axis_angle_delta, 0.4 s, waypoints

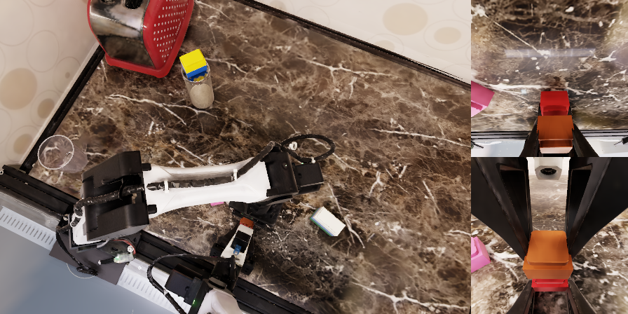R 153 -12 12, 92 0 -39, 0 -100 0, 33. L 182 -11 53, -30 0 -95, -1 -100 0, 29. Camera 130 -3 771, 23 11 -97, 41 -91 -1

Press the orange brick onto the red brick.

right position: 0.1 0.1 0.2; rotation: -0.06 -1.00 0.00 0.5; gripper: 2.9
left position: -0.3 -0.1 -0.6; rotation: 0.65 0.64 0.41 0.6; gripper: 0.0
